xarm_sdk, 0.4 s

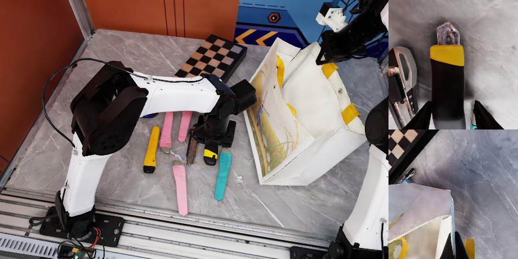R 471 -245 210, 28 27 -92, 41 -90 -14, 4. L 288 8 23, 13 -1 -99, -6 -100 0, 54. Camera -120 3 687, 55 9 -83, 16 -99 0
right.set_servo_cartesian([470.8, -244.5, 209.7, -171.5, -20.9, 21.2])
right.set_gripper_position(34)
left.set_servo_cartesian([287.7, 8.3, 23.4, -179.9, -7.5, -3.5])
left.set_gripper_position(481)

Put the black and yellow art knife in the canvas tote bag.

right.set_servo_cartesian([470.6, -244.5, 209.7, -171.4, -20.9, 21.2])
right.set_gripper_position(0)
left.set_servo_cartesian([289.5, 11.2, 17.6, -179.4, -7.2, -3.6])
left.set_gripper_position(468)
